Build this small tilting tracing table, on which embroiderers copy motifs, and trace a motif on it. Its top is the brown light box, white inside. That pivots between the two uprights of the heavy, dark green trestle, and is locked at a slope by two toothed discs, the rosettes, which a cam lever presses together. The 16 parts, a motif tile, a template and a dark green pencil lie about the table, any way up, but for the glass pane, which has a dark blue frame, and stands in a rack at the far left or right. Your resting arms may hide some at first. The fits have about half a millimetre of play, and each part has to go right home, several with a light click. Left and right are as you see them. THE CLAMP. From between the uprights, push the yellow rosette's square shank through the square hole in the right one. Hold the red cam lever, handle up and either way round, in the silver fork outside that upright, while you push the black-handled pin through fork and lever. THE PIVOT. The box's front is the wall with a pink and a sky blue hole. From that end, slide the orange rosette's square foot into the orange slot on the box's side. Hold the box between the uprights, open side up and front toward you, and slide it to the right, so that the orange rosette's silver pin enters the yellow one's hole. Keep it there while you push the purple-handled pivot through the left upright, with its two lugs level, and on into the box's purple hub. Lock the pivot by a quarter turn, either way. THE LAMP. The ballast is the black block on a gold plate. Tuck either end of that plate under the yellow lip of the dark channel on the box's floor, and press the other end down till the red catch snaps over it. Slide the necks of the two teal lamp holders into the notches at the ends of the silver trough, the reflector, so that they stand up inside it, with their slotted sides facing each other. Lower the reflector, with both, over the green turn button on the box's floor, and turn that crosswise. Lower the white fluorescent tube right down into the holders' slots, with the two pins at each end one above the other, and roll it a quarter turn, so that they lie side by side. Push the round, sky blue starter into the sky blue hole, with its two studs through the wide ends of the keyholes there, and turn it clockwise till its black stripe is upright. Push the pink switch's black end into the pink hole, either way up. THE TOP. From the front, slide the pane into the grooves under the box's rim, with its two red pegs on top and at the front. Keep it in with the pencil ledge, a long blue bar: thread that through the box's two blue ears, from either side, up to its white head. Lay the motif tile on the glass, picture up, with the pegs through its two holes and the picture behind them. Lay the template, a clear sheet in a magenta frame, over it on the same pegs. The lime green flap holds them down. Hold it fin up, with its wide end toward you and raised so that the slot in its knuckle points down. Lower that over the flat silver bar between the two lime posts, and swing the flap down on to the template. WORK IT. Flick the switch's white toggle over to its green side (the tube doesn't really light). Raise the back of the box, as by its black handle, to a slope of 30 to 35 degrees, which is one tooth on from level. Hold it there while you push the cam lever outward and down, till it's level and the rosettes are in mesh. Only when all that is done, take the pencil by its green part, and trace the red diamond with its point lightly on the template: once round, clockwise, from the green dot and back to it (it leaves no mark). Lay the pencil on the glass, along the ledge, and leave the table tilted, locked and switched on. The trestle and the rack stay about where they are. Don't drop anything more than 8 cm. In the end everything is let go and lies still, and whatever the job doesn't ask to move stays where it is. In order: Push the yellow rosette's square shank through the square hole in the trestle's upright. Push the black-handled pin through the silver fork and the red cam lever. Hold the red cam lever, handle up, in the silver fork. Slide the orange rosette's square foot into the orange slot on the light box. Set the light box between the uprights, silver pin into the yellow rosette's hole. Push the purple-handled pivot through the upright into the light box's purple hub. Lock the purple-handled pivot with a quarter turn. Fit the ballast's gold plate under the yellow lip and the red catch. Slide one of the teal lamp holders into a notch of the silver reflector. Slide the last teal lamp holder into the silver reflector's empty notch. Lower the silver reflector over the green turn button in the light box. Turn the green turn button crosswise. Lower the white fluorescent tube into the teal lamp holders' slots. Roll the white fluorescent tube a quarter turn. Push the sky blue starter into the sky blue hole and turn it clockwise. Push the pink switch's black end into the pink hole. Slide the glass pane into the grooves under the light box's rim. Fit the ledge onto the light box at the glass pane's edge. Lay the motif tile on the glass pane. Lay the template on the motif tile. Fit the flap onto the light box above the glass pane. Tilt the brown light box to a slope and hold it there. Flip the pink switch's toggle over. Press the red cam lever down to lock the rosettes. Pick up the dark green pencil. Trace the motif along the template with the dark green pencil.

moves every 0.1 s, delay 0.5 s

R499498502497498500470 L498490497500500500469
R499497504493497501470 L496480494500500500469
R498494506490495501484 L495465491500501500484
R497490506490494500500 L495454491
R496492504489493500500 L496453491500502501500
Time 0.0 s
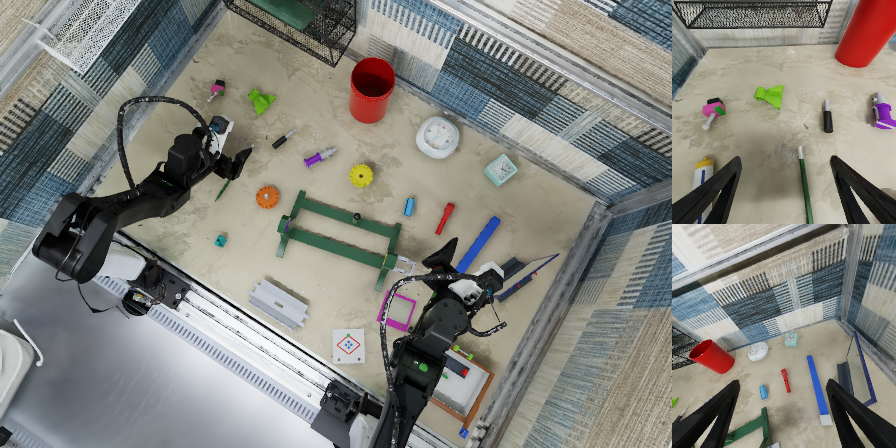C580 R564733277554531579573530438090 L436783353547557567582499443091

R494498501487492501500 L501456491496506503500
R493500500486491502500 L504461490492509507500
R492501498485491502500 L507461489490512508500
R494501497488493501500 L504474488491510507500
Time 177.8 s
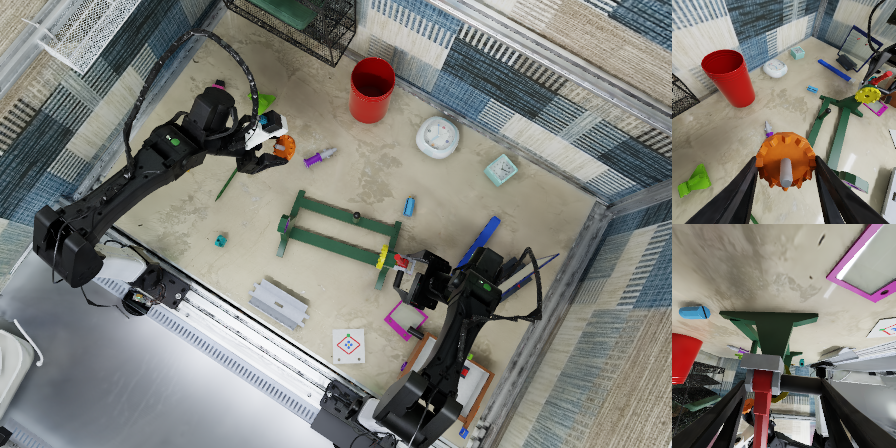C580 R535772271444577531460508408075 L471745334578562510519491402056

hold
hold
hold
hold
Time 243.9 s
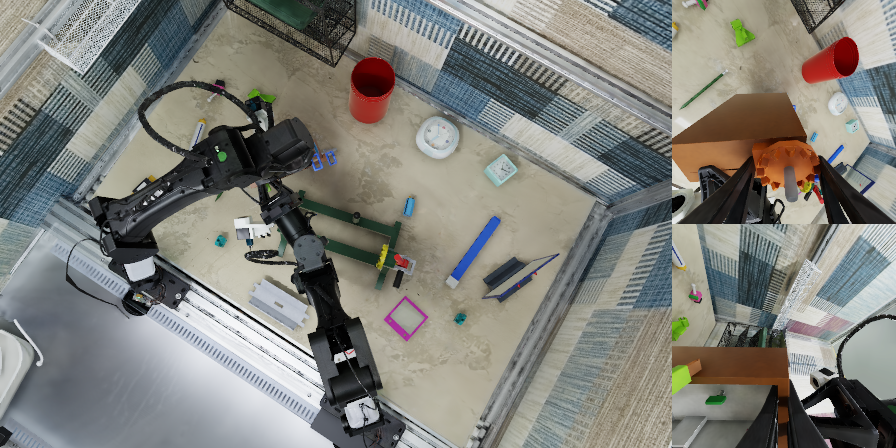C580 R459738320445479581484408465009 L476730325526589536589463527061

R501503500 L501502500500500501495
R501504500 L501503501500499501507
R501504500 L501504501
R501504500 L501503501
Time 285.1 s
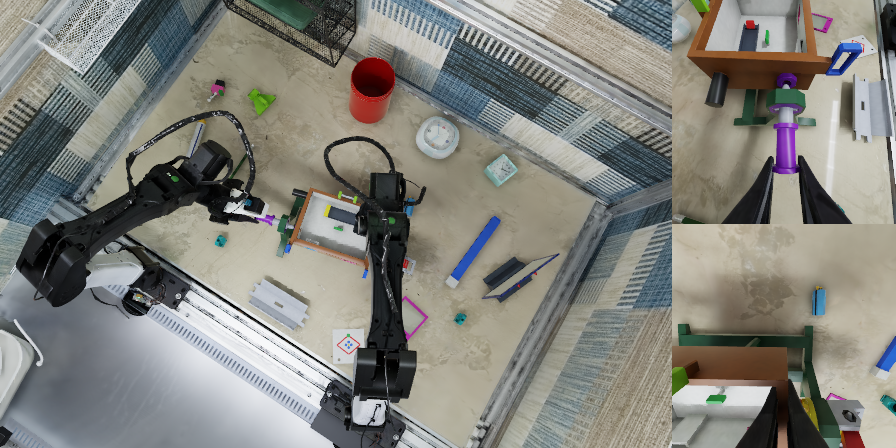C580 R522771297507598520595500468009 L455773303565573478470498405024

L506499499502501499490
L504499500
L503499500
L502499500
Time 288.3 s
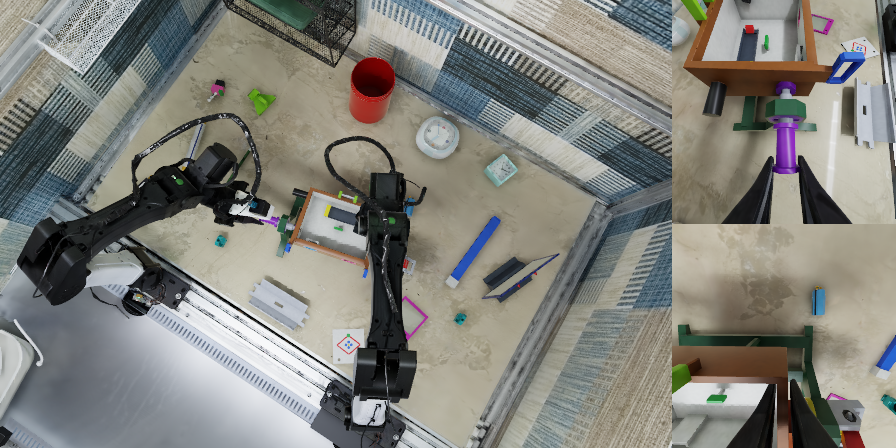C580 R523771297507598520595500468017 L457773302565573479470499405024

L505500500
L505500500
L505500500
L505500500
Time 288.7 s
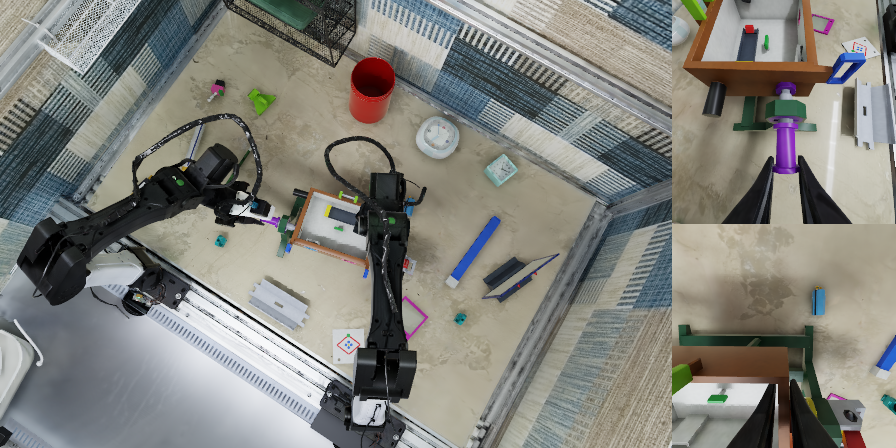C580 R523771297507598520595500468017 L458773301565574479470499405024

L505500500
L505500500
L505500500
L505500500
L504500500
L504500500
L504500500
L504500500
L504500500
L504500500
L504500500
L504500500
L504500500
L504500500
L504500500
L504500500
L504500500
L504500500
L502500500
L500500500500500500490
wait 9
L501500500503501498490
L502499500506502496490
L503499500507502495490
L504498500507502495490
L504497500503502497490
L505497500499502499490
L505497500495502500490
L505496500491502501490
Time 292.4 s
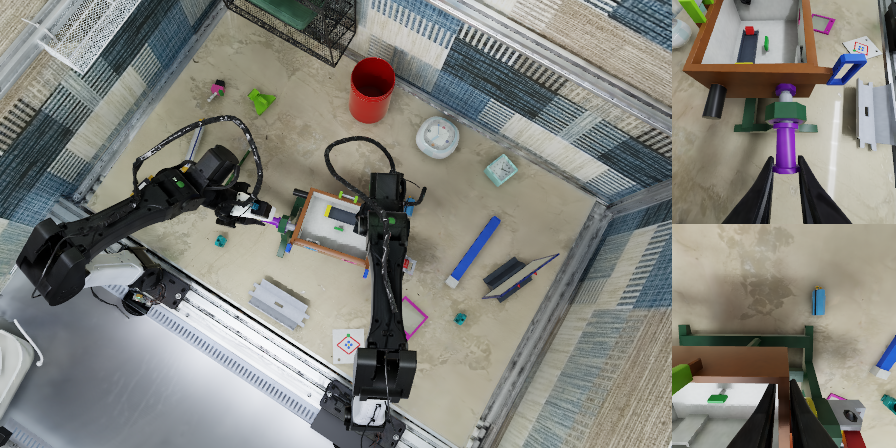C580 R523771297507598520595500468017 L458773301565573480470501405024

L506496500494502500490
L503496500498502499490
L503496501502501497490
L503496501504501496490
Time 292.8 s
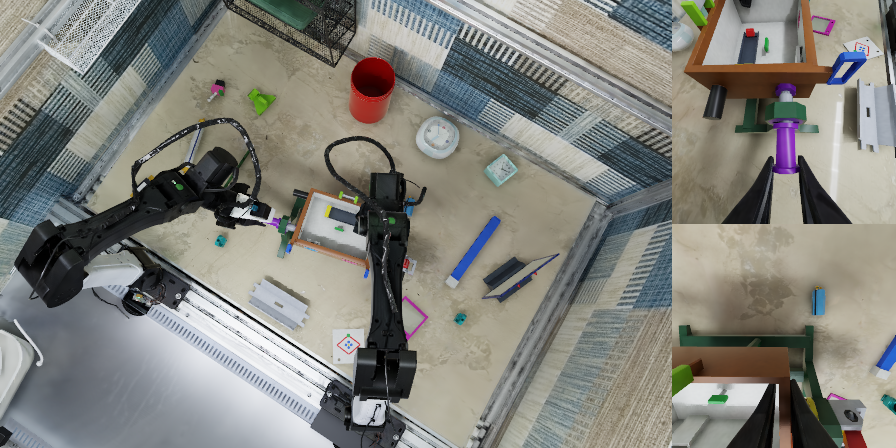C580 R523771297507598520595500468017 L458773301566573481470502405024

L503496501504501496490
L503496501503501497490
L503496501502501497490
L503496501502501497490
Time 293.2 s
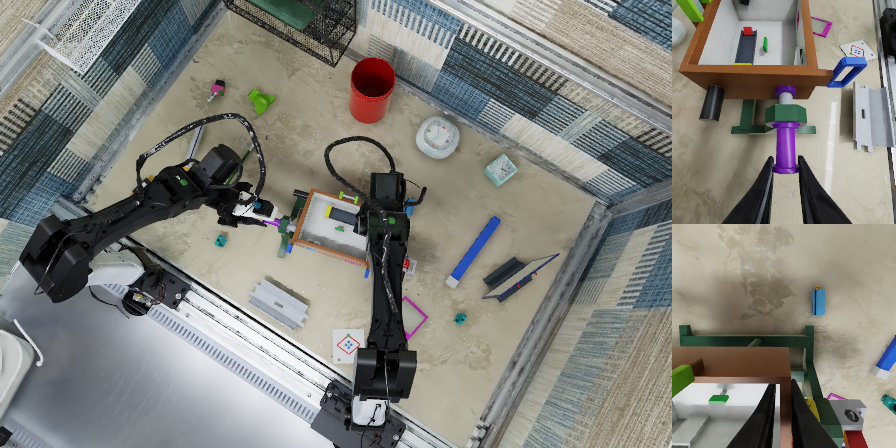C580 R523771297507598520595500468017 L459773301564573477469497405024

L503496501502501497490
L503496501502501497490
L503496501502501497490
L503496501502501497490
L503496500502501497490
L503496500
L503496500
L503496501
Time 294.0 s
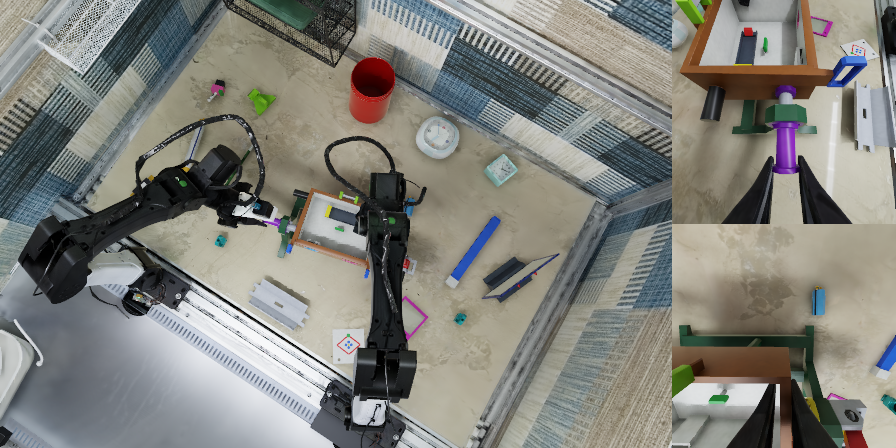C580 R523771297507598520595500468017 L459773301565573478469499405024

L503497500
L503497500
L502497500
L502497501
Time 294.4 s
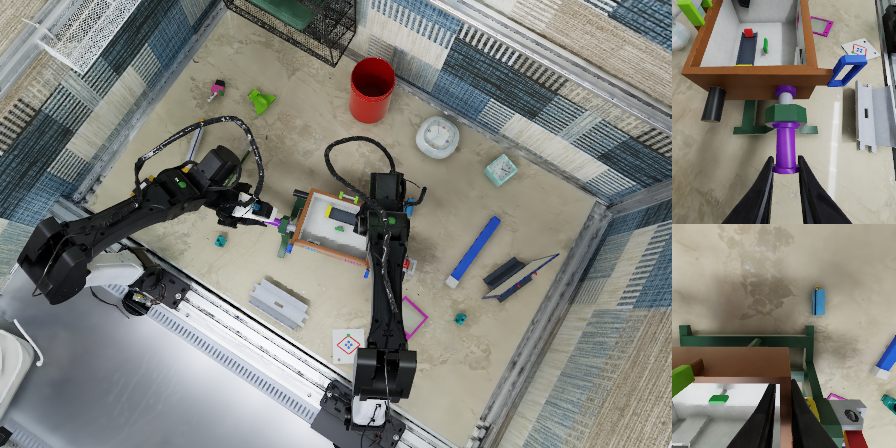C580 R523771297507598520595500468017 L459773301565573479469500405024

L502497501
L502497501
L500498499496500501490
L498500497493500502490
L499499497491501503490
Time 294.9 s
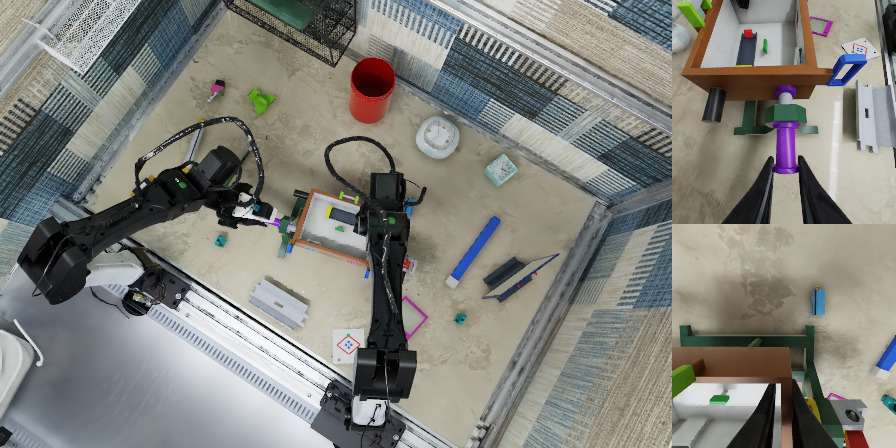C580 R523771297507598520595500468017 L459773301566573479469501405024

L499499497488501504490
L499499496486501504490
L499499496485500504490
L498499496485500504490
L498499496485500505490
L498499496485500505490
L498499496485500505490
L498499496484500505490
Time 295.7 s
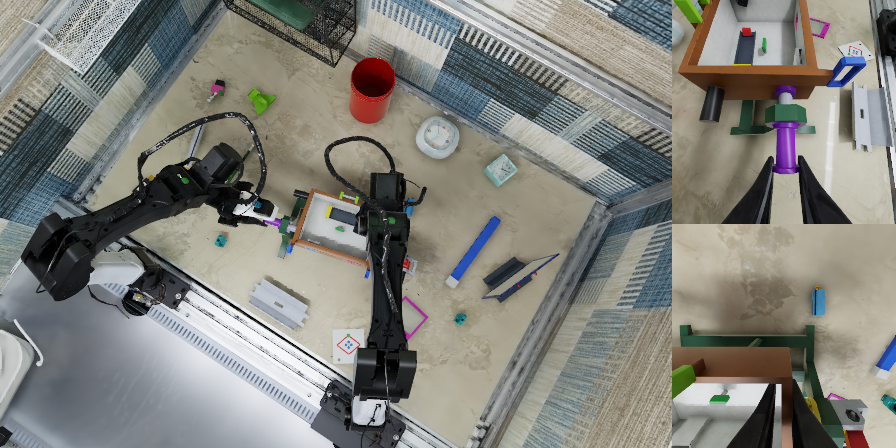C580 R523771297507598520595500468017 L459773301564572475468495405024

L498499496484500505490
L498499496484500505490
L498499495484500505490
L498499495483500505490
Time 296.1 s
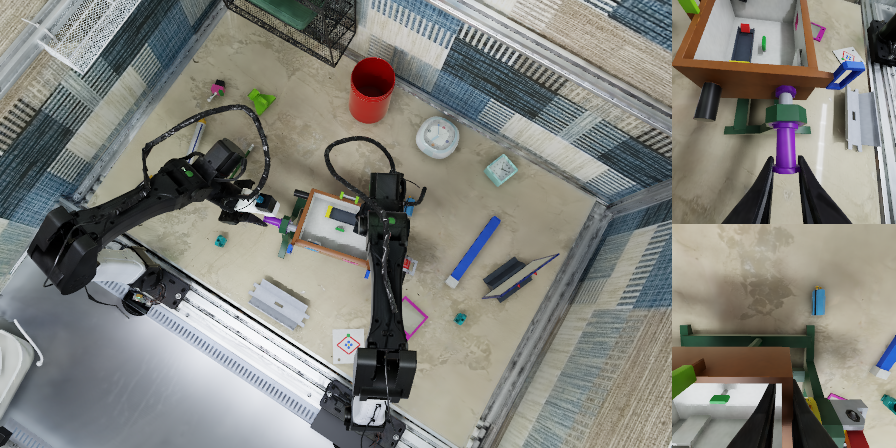C580 R523771297507598520595500468017 L459773301562572469468487406024

L497499495483500505490
L497499494482499505490
L496498494482499505490
L496498494482499506490
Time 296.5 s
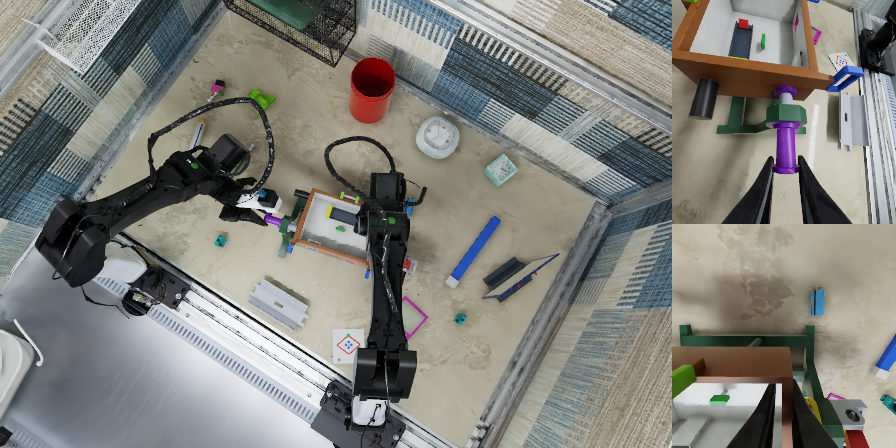C580 R523771297507598520595500467017 L460773301560571463469478408024

L496498494482499506490
L496498493482499506490
L496498493481499506490
L495498493481499506490
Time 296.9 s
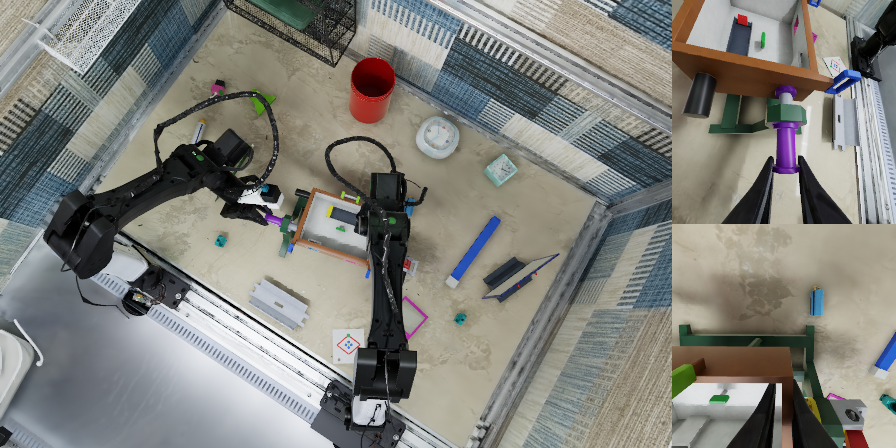C580 R523771297507598520594500467017 L460773301558569457469470410024

L495498493480499506490
L495498492480499506490
L495498492480499506490
L495498492480498507490
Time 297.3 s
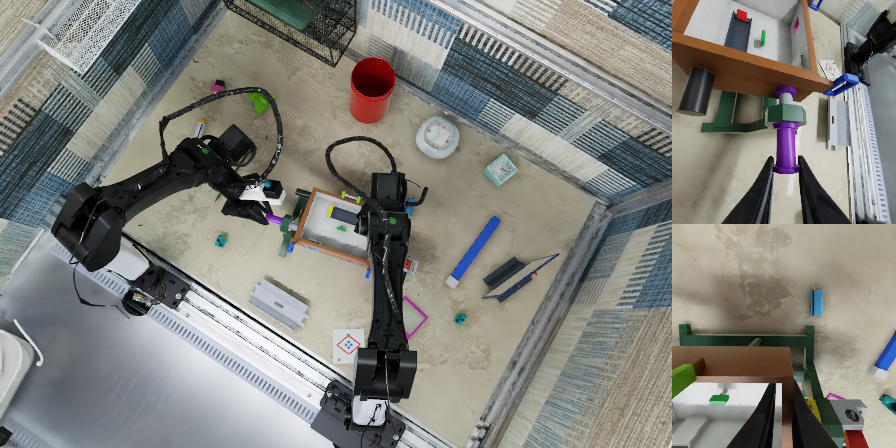C580 R523771297507598520594500467017 L460773301556568452470463412024

L494498491479498507490
L494497491479498507490
L494497491479498507490
L494497491478498508490
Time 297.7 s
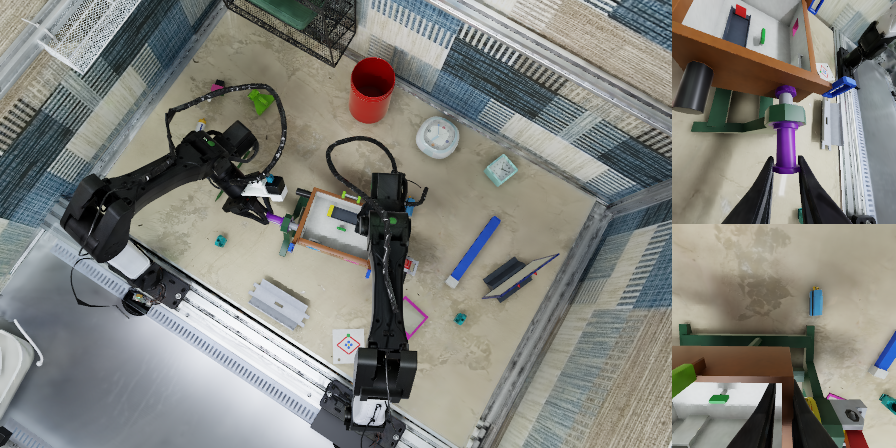C580 R523771297507598520594500467017 L460773301554564446470455416024

L494497491478498508490
L494497491478498508490
L494497491478498508490
L494497491478498508490
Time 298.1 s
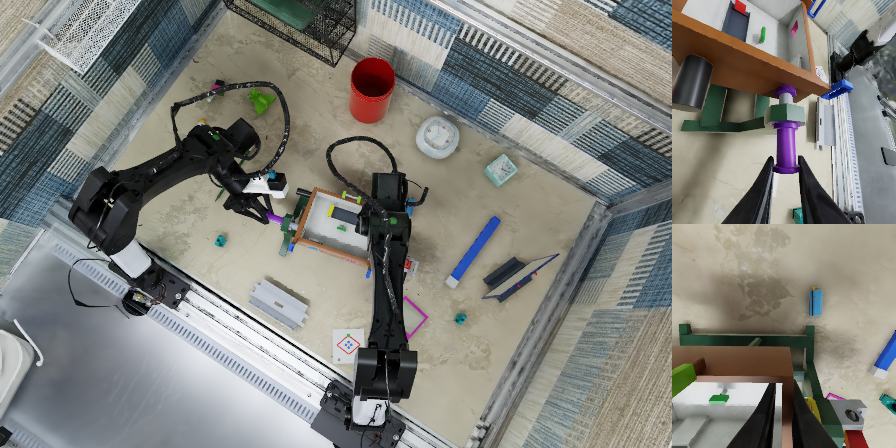C580 R524771297507598520594500467017 L460773301553561441471448420024

L494497490477498508490
L493497490477498508490
R498501500 L493497490477498509490
R498500500 L493496490476498509490
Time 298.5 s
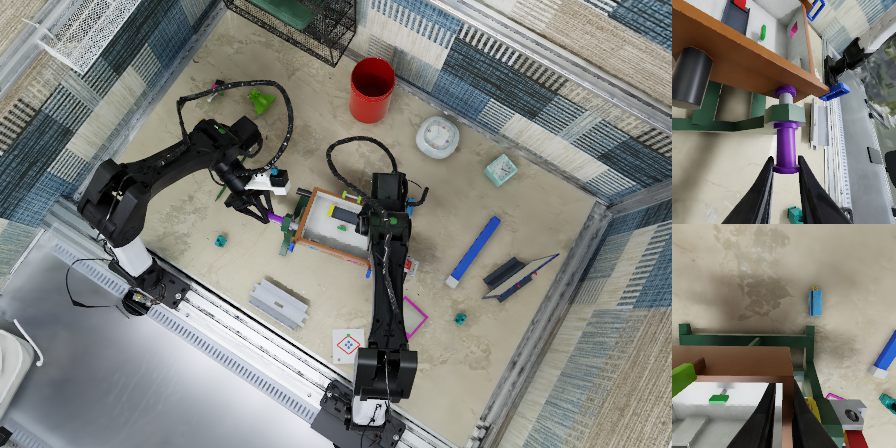C580 R524771297508598520594500467017 L460773302551558437473441424024

R498500500 L493496490476497509490
R498500500 L493496489476497509490
R498501500 L493496489476497510490
R498500500 L493496490476498510490
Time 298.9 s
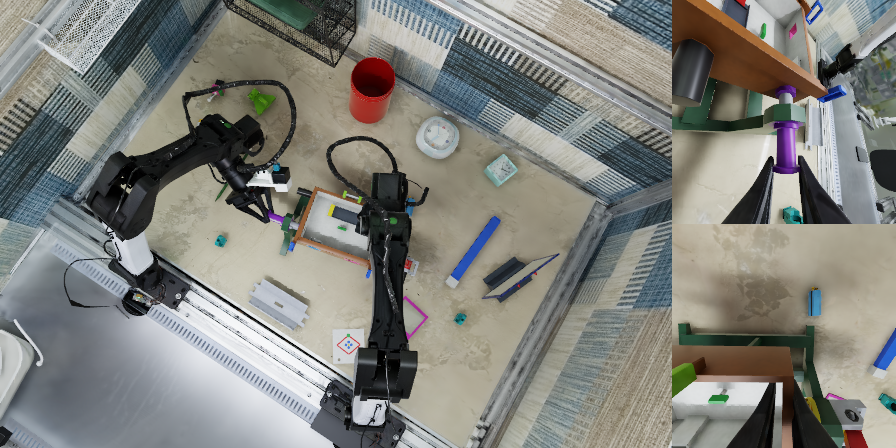C580 R524771297508598520594499467017 L461773302549554432473435429024

R498500500 L493496490475498510490
R498500500 L494497490476497510490
R498500500 L494498491477497509490
R498500500 L494498491480497509490
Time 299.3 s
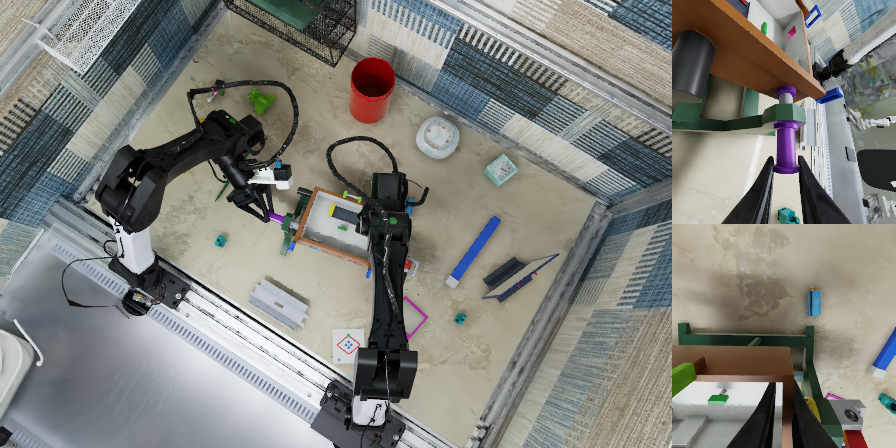C580 R524771297508598520594499467017 L461773302548549427475428435024

R498500500 L494498492482497508490
R498500500 L495499492483497507490
L495499492484498507490
R498500500 L495498492484498508490
